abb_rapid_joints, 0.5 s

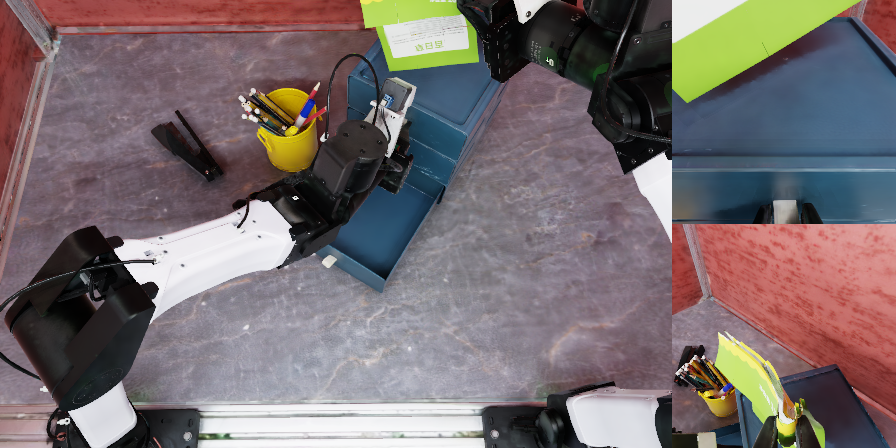R joints 13 84 94 -31 -22 -13, 413 -143 401, 77 55 -34, 61 -79 11, 9. L joints -49 108 71 16 -16 -6, 396 -85 191, 80 -50 -34, -54 -84 -1, 14. Camera -18 0 822, 39 1 -92, -1 -100 -1
T_ROB_R: MoveAbsJ [13.1,83.9,93.7,-30.5,-21.6,-13.4], vmax, fine, tool0;
T_ROB_R: g_MoveTo 8.9;
T_ROB_L: MoveAbsJ [-48.8,107.6,71.1,16.4,-16.0,-5.6], vmax, fine, tool0;
T_ROB_L: g_MoveTo 14.4;

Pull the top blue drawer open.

T_ROB_R: g_MoveTo 4.6;
T_ROB_L: MoveAbsJ [-50.9,97.7,58.9,18.5,-18.0,-6.4], vmax, fine, tool0;
T_ROB_L: g_MoveTo 10.3;
